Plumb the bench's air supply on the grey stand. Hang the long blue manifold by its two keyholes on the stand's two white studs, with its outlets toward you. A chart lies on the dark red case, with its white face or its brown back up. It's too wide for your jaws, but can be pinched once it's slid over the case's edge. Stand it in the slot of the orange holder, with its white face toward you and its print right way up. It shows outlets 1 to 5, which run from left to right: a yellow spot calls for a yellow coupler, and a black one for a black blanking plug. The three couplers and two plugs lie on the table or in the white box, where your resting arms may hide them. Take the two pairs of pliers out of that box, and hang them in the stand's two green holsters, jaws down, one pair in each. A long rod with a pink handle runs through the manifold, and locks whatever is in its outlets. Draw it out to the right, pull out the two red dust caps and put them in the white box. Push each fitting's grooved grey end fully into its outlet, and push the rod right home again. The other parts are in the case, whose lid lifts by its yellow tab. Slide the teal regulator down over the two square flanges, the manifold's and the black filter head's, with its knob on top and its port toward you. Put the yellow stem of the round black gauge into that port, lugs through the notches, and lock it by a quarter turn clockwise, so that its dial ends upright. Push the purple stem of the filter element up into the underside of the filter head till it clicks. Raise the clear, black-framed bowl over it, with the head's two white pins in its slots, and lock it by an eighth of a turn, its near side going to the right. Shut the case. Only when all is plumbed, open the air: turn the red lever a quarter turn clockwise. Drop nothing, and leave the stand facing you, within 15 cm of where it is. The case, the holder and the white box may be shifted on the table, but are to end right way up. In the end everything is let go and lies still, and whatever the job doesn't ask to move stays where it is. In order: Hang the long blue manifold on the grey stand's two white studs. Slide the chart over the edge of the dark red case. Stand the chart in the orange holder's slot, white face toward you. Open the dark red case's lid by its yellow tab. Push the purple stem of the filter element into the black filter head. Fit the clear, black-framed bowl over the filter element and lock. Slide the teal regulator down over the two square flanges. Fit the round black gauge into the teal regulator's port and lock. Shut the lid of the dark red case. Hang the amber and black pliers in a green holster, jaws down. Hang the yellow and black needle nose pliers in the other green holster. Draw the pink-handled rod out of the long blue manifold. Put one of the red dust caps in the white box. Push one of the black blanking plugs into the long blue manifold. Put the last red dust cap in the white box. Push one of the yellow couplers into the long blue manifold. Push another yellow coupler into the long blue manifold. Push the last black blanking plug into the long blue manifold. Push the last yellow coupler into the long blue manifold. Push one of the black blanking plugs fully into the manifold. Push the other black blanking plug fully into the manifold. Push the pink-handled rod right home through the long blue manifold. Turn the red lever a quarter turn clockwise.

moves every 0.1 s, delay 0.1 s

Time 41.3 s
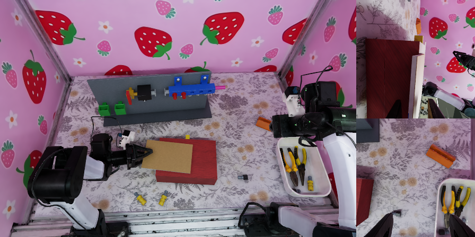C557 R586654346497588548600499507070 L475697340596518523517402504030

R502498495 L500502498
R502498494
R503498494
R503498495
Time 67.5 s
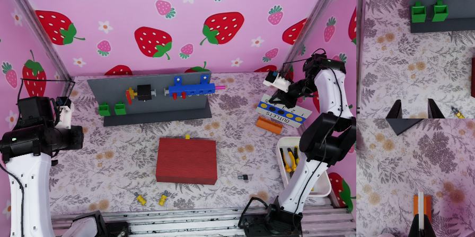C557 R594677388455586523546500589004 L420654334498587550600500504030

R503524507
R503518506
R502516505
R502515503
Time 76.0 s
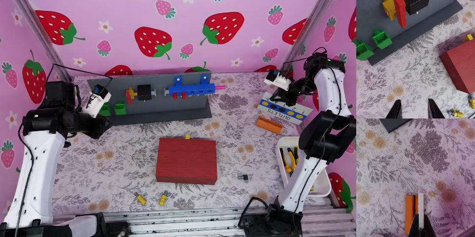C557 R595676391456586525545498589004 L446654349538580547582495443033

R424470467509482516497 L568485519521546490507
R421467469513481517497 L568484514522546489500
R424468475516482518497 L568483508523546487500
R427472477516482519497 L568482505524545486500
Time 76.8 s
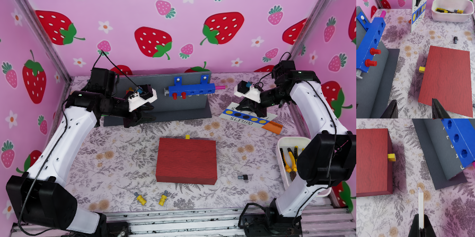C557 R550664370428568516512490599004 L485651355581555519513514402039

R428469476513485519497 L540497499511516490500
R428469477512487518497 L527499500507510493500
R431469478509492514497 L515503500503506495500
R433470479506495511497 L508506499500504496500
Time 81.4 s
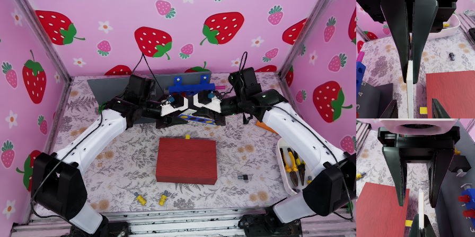C557 R513651355414550511499478597004 L508655355588546511500524403039

L500506506
L500503504
L500500502
hold
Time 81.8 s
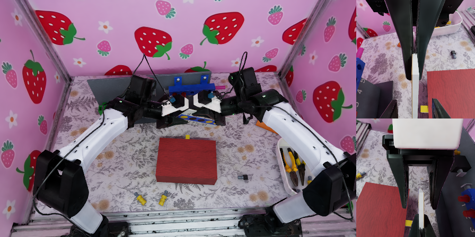C557 R513651355414550511499477597004 L508657357588547512501523403039

hold
hold
hold
L500499500500501500460
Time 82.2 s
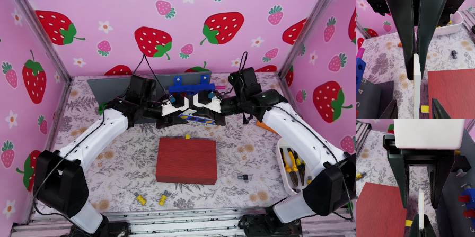C557 R513651355414550511499478597004 L508657357588547512501523403039

L500499500500501500460
L500499500500501500482
hold
hold
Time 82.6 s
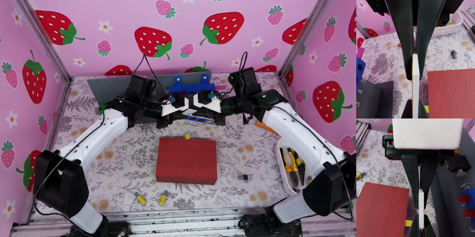C557 R513651355414550511499477597004 L508657357588547512501523403004

hold
hold
hold
hold
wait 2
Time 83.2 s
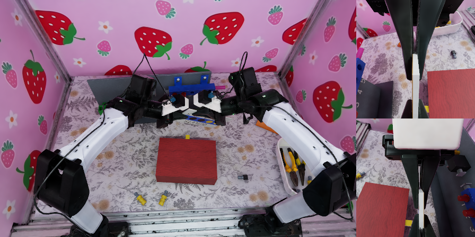C557 R513651356414550511500478597004 L508657357587547512500523403004

R500500500500500500537
R500500500500500500537
R500500500500500500524
L500496500
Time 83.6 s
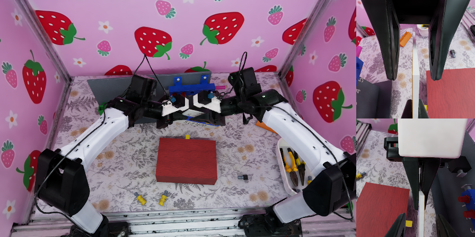C557 R513651355414550510499477597039 L508658357587548511500521402004

L500495500
L500495500
L501495500
L500495500
L500495500
L500495500
L501495500
L501496500
L500496500
L500496500
L500497499
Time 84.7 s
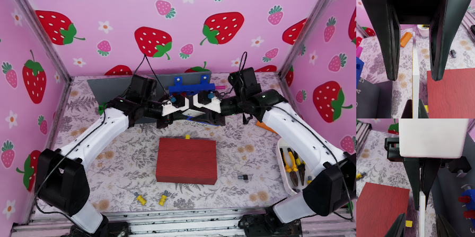C557 R513651355414550510499477597039 L508658357587547511500522403004

L500497499
L500497499
L500498499
L500498499
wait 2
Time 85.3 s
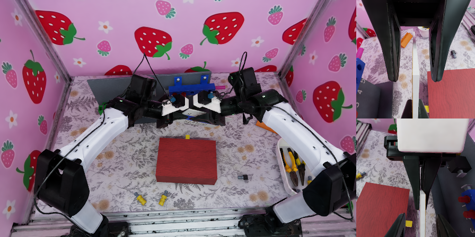C557 R513651355414550510499477597039 L508657357587547511500523403004

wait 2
R504497500
R509494500
R517487497
R525479495
R527473487503504499500
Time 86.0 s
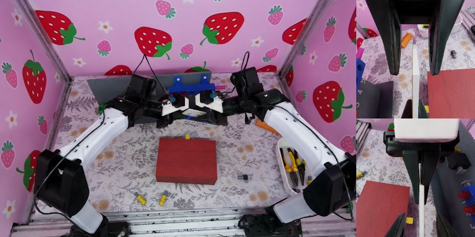C557 R517650356415551512501479598039 L508657357587547511500523403004

R527472480505508499500
R516484472508514497500 L499500500496497500496
R507500472508521495500 L498500500493495500496
R498513479507526494500 L496498499484488499496
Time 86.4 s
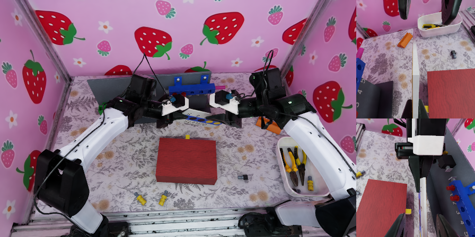C557 R524642346417550524510470595039 L508657357588547512501521402004

R494513490509529495500 L494498499477481499496
R496510501511532496500 L492499500470475500496
R498508506512533497500 L490503501465471501496
R500505508512534498500 L490509501462469502496
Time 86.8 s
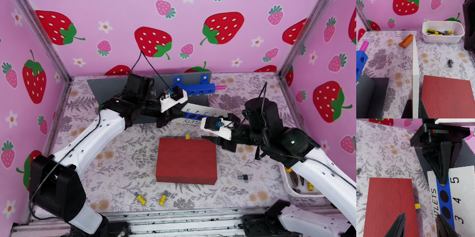C557 R520648335426552543525462589039 L507652356587547517519501402004

R502503508513534498500 L490513500459468502496
R502501506513534499500 L489512500458468502496
R504501505514534499500 L488509500459467502496
R504501505514535499500 L487505501460467502496
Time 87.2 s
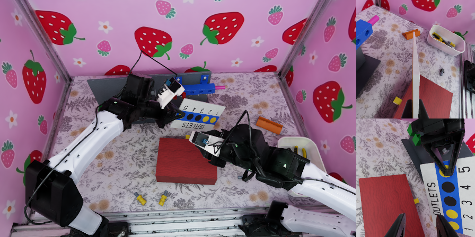C557 R517652330440550562540452578039 L505653356582554521544466417004

R504503506515536499500 L487504500461467502496
R502507509515537499500 L487504500461467502496
R501510509516537499500 L487506499460467503496
R503507521514530501500 L487508498459467503496
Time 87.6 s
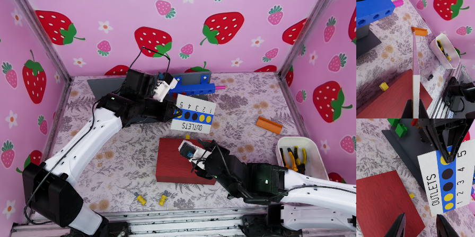C557 R514656327458546578554443562039 L503650356577559524561443444004

R503502530511522503500 L487513499458467503496
R504494531509515506500 L487519500457467504496
R502494525507510505500 L487524500455467505496
R499498514505506502500 L486524500457468505496
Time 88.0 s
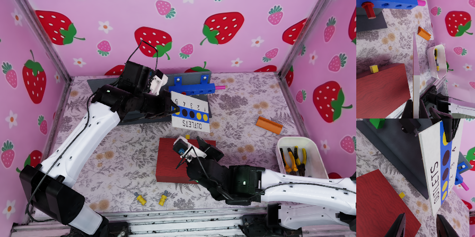C557 R514659334473539588565440546039 L500646356572566523569428491004

R498499509504504500500 L485522499458469505496
R500499507504503499500 L487522498465475505496
R501500506503503498500 L488522499472480506496
R501500505503503498500 L489523500480486506496
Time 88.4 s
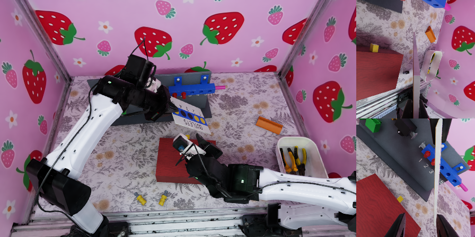C557 R513658335473538589566440546039 L499646355568571517566430527004

R501500505503503498500 L490522502486490506496
R501500505503503498500 L491521503490493506496
R501500503502502499500 L492520505493495506496
R501499502 L492520505494495506496
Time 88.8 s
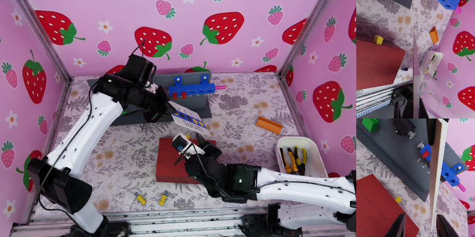C557 R513658336475536590566438543039 L499646354568572515564432536004

L493519506494496506497
L493518505495496506497
L495513503496498505496
L497506501499499503496
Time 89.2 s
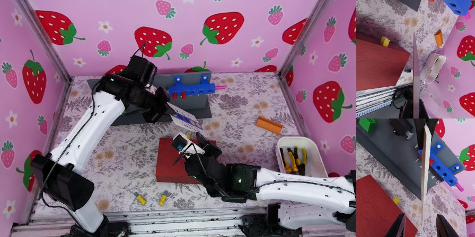C557 R513658336476535590566438542039 L497651355563576513566438541004

hold
L500498500
L501497499
L501497499
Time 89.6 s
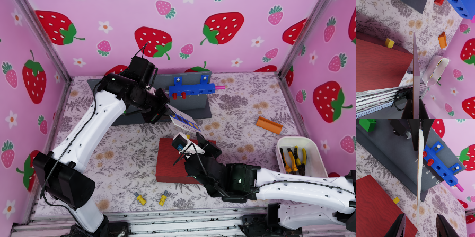C557 R514658336476535590566438542039 L497652355562577513567439542004

L501497499
L501497499
L501497499
L501497499
L501498499
L501498499
R500502502 L500498499
R499503504 L500498499
R497506510 L501498499
R493507515 L500498499
R491508518
R490506517500498502500
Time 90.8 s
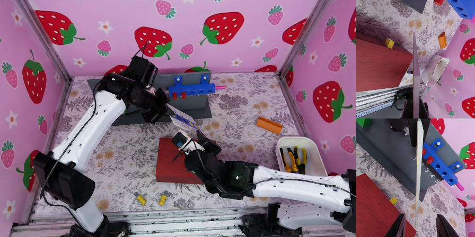C557 R514661341479536591566437541039 L497652355562577513567439542004

R489503513500497503500
R489501511500497503500
R490501509501497503500
R491501508501497502500
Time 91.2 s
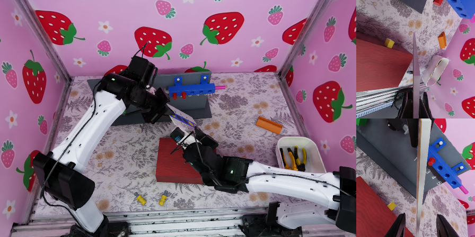C557 R512663345478537591566437541039 L496651355562577514567438541004

R492501508501497502500
R493500506500498502500
R493500506500498502500
R493500506
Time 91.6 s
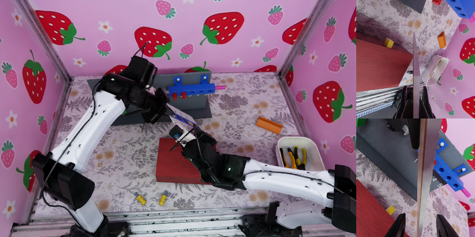C557 R512664348478536590566438541039 L496651355562577514567438541004

R493498505500498502500
R494497503501498502500
R494495500501498503500
R494495500501498503500
